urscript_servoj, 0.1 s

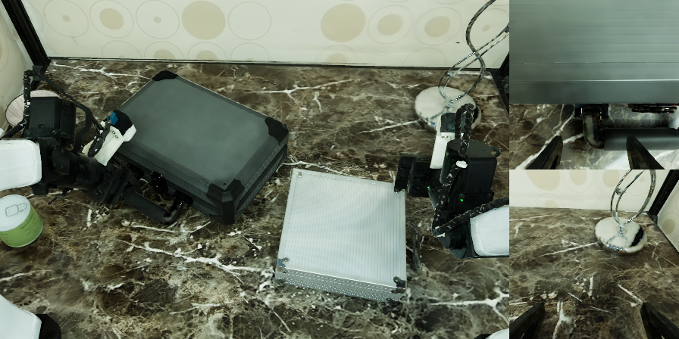R joints 6 89 23 40 11 0, 388 -306 89, 89 -12 -43, -10 -99 8, 95. L joints 1 88 43 -15 19 30, 346 272 57, 48 -29 -83, -52 -85 0, 63. Camera -130 0 719, 61 3 -79, 4 -100 0
servoj([0.1003, 1.5506, 0.4063, 0.6956, 0.1943, -0.0058]) # right
rq_move(0) # right
servoj([0.0216, 1.5400, 0.7511, -0.2672, 0.3319, 0.5228]) # left
rq_move(85) # left

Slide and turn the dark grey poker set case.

servoj([0.0069, 1.5960, 0.7593, -0.1890, 0.3227, 0.4889]) # left
rq_move(88) # left
